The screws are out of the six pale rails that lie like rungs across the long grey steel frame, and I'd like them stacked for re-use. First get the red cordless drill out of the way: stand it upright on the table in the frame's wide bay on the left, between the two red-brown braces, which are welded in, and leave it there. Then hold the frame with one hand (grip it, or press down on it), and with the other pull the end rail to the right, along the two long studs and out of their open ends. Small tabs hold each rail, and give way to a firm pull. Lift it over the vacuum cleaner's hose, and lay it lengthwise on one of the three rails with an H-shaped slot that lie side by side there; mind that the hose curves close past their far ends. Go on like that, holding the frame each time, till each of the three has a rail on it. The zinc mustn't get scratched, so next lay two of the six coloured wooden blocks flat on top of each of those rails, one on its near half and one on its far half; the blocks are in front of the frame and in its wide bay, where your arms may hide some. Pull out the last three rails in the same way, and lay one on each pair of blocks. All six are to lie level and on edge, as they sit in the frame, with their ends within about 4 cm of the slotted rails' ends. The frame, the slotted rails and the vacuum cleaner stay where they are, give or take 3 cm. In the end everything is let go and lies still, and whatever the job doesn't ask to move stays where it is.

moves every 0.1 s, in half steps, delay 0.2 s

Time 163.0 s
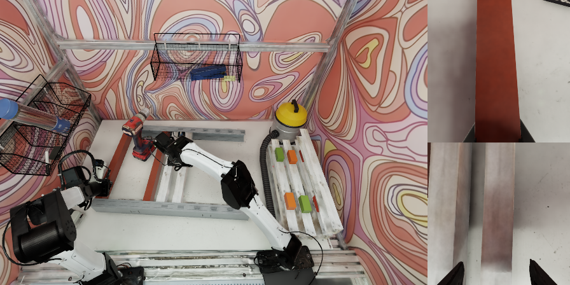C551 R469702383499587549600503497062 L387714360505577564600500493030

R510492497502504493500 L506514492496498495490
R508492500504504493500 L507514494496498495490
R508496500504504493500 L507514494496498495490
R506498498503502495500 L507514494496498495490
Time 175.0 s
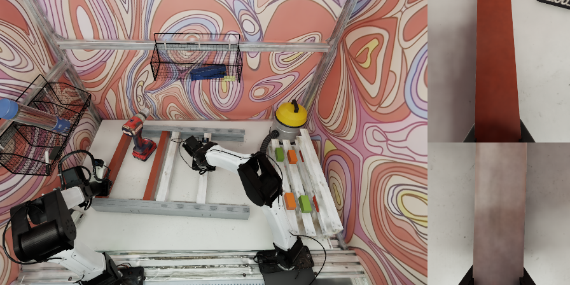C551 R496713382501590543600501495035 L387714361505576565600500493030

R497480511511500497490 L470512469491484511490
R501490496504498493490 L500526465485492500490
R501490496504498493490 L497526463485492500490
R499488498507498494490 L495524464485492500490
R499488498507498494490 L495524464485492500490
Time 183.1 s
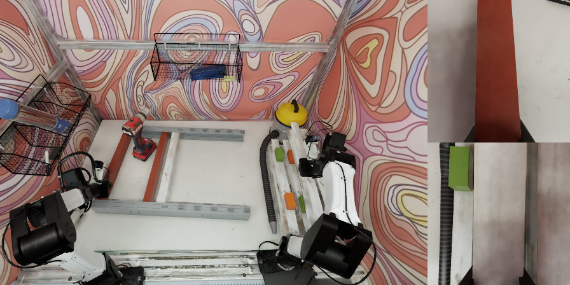C551 R595678355502589546600498499034 L387714359504576565600500494030

L495520483488496502490
R503518503496502499490 L495520483488496502490
R505536509493502498490 L495520483488496502490
R504550505491502498490 L495520483488496502490
R502552499491502498490 L495520483488496502490
R500538492491502498490 L495520483488496502490
R498532488489502499490 L495520483488496502490
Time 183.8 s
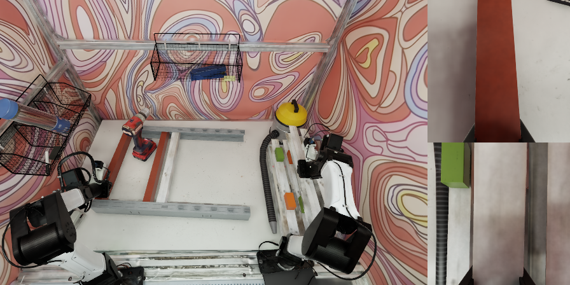C551 R595684356501590543600500498034 L387714359504576565600500494030

R498530486489502499490 L495520483488496502490
R498528486489502499490 L495520483488496502490
R498528486489502499514 L495520483488496502490
R498528486489502499511 L495520483488496502490
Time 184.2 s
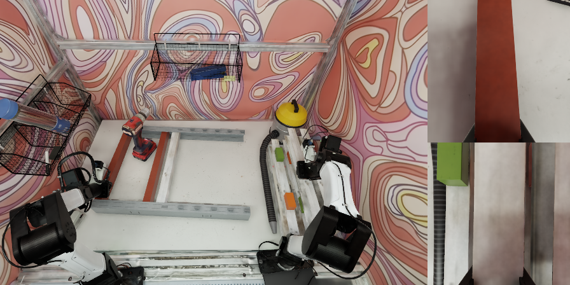C551 R595685356501590543600499498034 L387714359504576565600500494030

R498528486489502499510 L495520483488496502490
R498520488489502499500 L495520483488496502490
R501514489491502498500 L495520483488496502490
R501510489494502500500 L495520483488496502490
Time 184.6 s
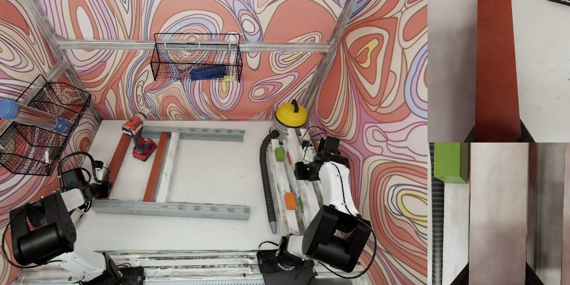C551 R595687356501591542600499498045 L387714359504576565600500494030

R493484471489502503500 L495520483488496502490
R486458452483500505500 L495520483488496502490
R492408459490500503500 L495520483488496502490
R501362477504500499500 L495520483488496502490
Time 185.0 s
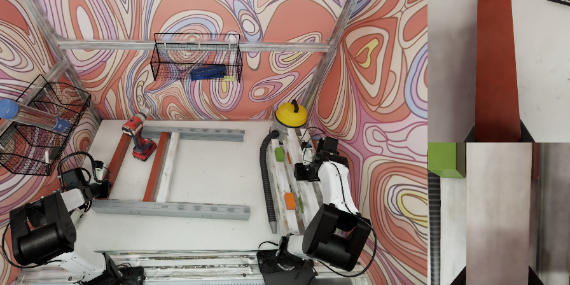C551 R594688353501593536600500498045 L387714359504576565600500494030

R469376488511510497514 L495520483488496502490
R433412485510520499514 L495520483488496502490
R379466493511520503508 L495520483488496502490
R355490510516522504500 L495520483488496502490
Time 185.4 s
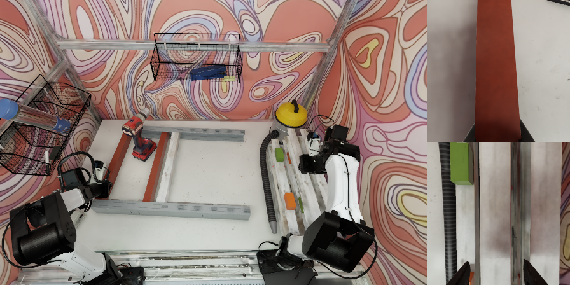C551 R593672353504592540600498496054 L387714359504576565600500494030

R343510518520522502500 L495520483488496502490
R343514526522524504500 L495520483488496502490
R345512532525524505500 L495520483488496502490
R344512536525524507500 L495520483488496502490
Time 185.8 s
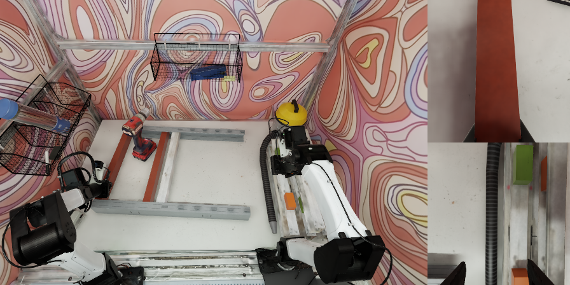C551 R561673352503590543600498499058 L387714359504576565600500494030

R340520538523522508500 L495520483488496502490
R338522536523520508500 L495520483488496502490
R338516538525518507500 L495520483488496502490
R333506542528516508500 L495520483488496502490
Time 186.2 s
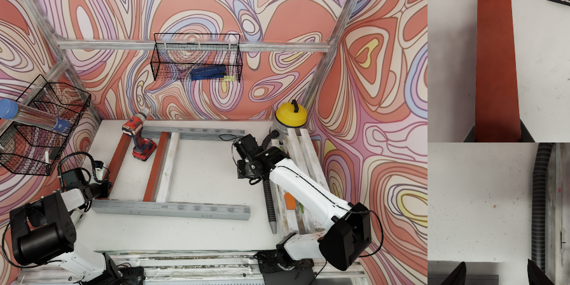C551 R537680354503589546600497498058 L387714359504576565600500494030

R330504540528514510500 L495520483488496502490
R330508539526512509500 L495520483488496502490
R335514535523512508500 L495520483488496502490
R337518534520510504500 L493520483488496502490
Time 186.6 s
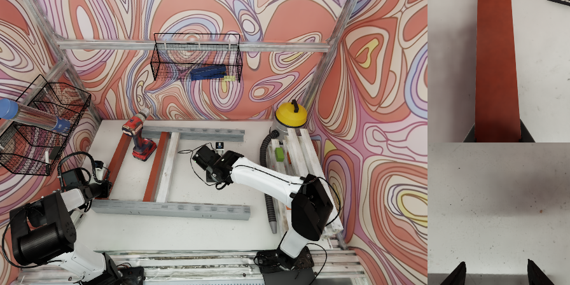C551 R508687356504586551600496498058 L387714359504576565600500494030

R342522529520510502500 L495520483488496502490
R347526525516508497500 L495520483490496501490
R362530519515506493500 L495520483488496502490
R375532517512504492500 L495520483488496502490
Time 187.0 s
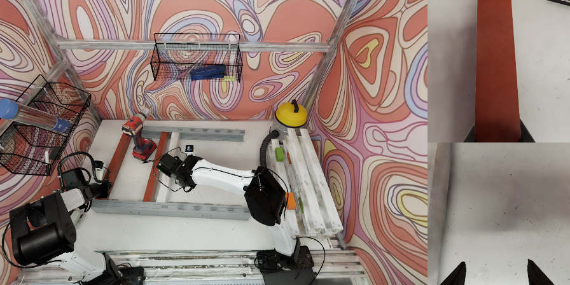C551 R475695361503581558600499496058 L387714359504576565600500494030

R406522514511504497500 L495520483488496502490
R429510515511504501500 L495520483488496502490
R474496510508504498500 L495520483488496502490
R497486509507504496500 L495520483488496502490
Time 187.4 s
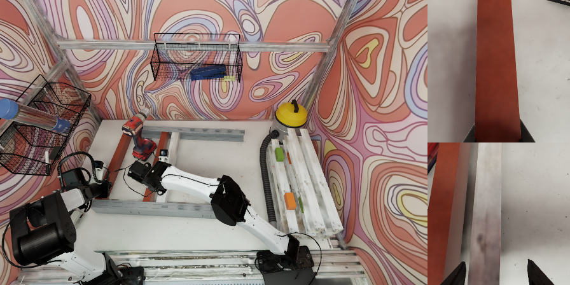C551 R455702363501579562600501497058 L387714359504576565600500494030

R514488504504504493500 L495520483488496502490
R512490505504502493500 L495520483488496502490
R509492503505502494500 L495520483488496502490
R509496503505502494500 L495520483488496502490
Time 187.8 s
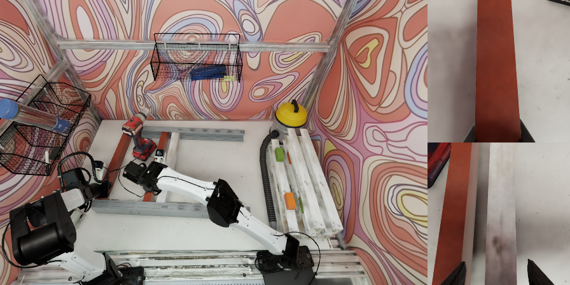C551 R452701363501578563600502495058 L387714359504576565600500494030

R507496504 L495520483488496502490
R503498503 L495520483488496502490
L495520483488496502490
L495520483488496502490
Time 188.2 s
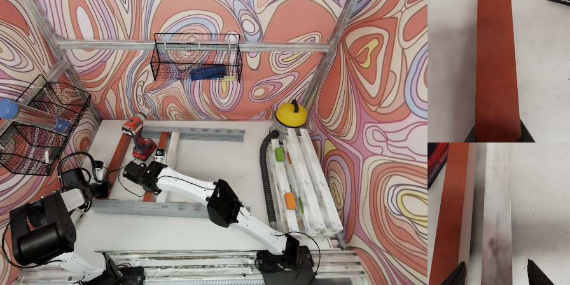C551 R453701364503577564600500495058 L387714359504576565600500494030

L493520483488494502490
L495520483488496502490
L495520483488496502490
R491512511502498506500 L495520483488496502490
R482526524503498510500 L495520483488496502490
R485544534501498510500 L495520483488496502490
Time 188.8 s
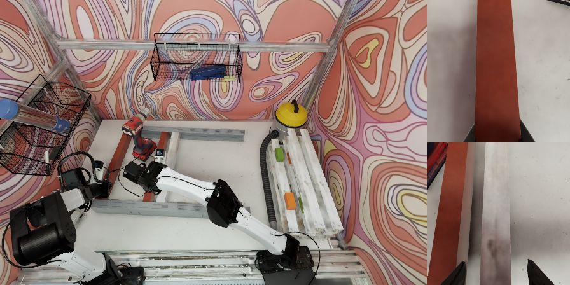C551 R453701364504576564600500495058 L387714359504576565600500494030

R489548541501498510500 L495520483488496502490
R501556539499498504500 L495520483488496502490
R511556536496500501500 L495520483488496502490
R506538527 L495520483488496502490
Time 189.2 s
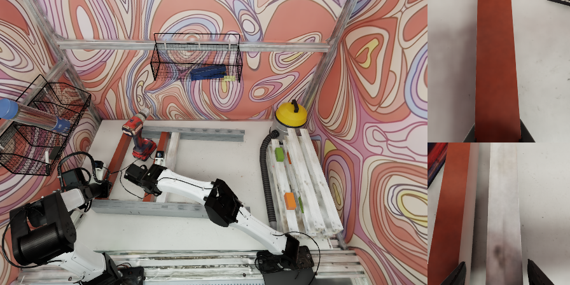C551 R451707366502576565600502495058 L387714359504576565600500494030

R498524515 L495520483488496502490
R496518507496496501460 L495520483488496502490
R497516503496496501460 L495520483488496502490
R497516503494496502460 L495520483488496502490
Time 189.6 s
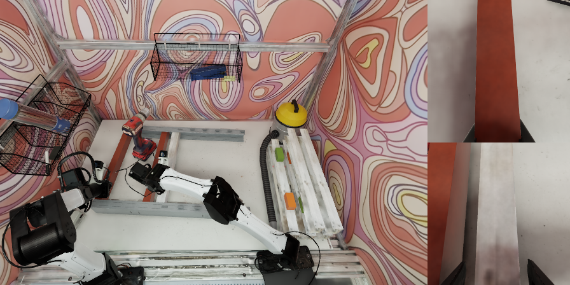C551 R453711370503575566600502493041 L387714359504576565600500494030

R497516503494496502466 L493520483488496502490
R497516503494496502466 L495520483488496502490
R497516503494496502466 L493520483488496502490
R545542505487504479490 L475546451473484506490
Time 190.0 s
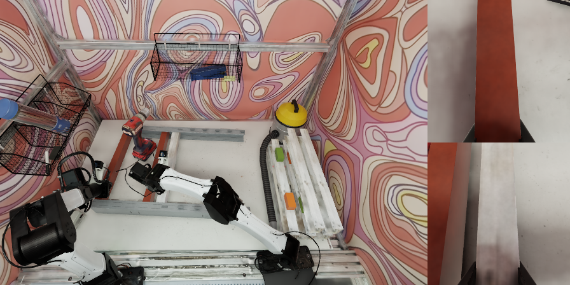C551 R453711370503575566600502494035 L387714359504576565600500494030

R593566505481510458490 L457574421457474511490
R600598499474514470490 L454572422457472511490
R603630494468518484490 L452568425460472512490
R603622490468520491490 L457570425459474510490
